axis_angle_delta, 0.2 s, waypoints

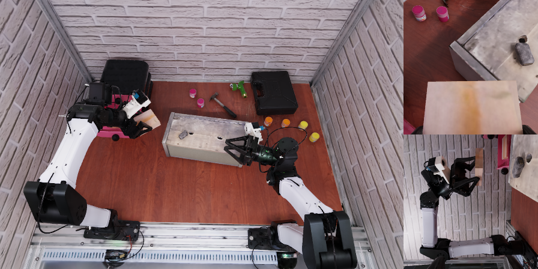R 263 -107 237, 21 98 0, -2 0 -100, 47. L 351 203 225, 39 -57 -73, -80 -60 4, 72. Camera -94 -28 961, 48 2 -88, 6 -100 1

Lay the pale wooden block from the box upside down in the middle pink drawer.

right position: -0.3 0.0 -0.2; rotation: -0.06 0.81 0.59 0.7; gripper: 4.8
left position: 3.2 6.7 -0.8; rotation: 0.05 -0.11 0.99 20.6; gripper: 5.5
